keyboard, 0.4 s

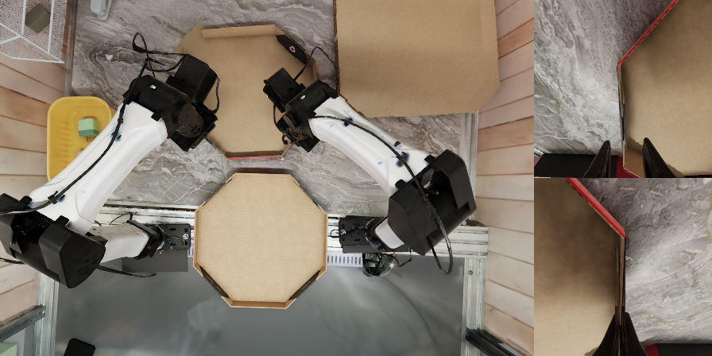R 80 702 125, 3 100 -4, 74 -5 -67, 5. L -167 654 125, -1 100 0, 68 0 73, 29. Camera 739, 0 100 2, 100 0 0

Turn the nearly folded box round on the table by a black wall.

R> d24 r1 w37 q15 x5 L> z2
